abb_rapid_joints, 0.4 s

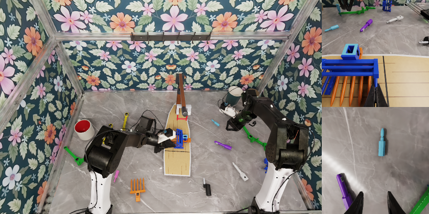R joints -5 116 91 -55 -16 -45, 426 -298 72, 17 25 -95, 67 -74 -8, 36. L joints -23 118 60 6 60 48, 331 5 52, -6 -91 -41, -100 7 0, 4. Camera -107 72 900, 63 -1 -78, -1 -100 0
T_ROB_R: MoveAbsJ [-4.7,116.2,91.3,-55.2,-15.7,-45.0], vmax, fine, tool0;
T_ROB_R: g_MoveTo 35.6;
T_ROB_L: MoveAbsJ [-22.6,117.7,60.5,5.8,59.5,47.7], vmax, fine, tool0;
T_ROB_L: g_MoveTo 3.8;

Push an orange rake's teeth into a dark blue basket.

T_ROB_R: MoveAbsJ [-9.2,121.7,98.5,-60.9,-8.5,-38.0], vmax, fine, tool0;
T_ROB_R: g_MoveTo 36.3;
T_ROB_L: g_MoveTo 0.0;
